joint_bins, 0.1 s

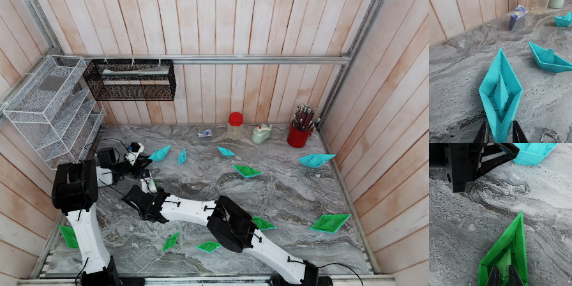R joints 68 147 122 -27 37 37, 332 224 44, 72 23 -65, 30 -95 0, 11. L joints 12 125 64 26 53 31, 499 271 40, 63 -69 -35, -74 -67 -1, 19. Camera -141 -28 901, 65 0 -76, -1 -100 -1

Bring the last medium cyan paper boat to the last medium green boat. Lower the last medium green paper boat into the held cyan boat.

128 127 128 127 127 128 22 128 125 128 130 128 127 42
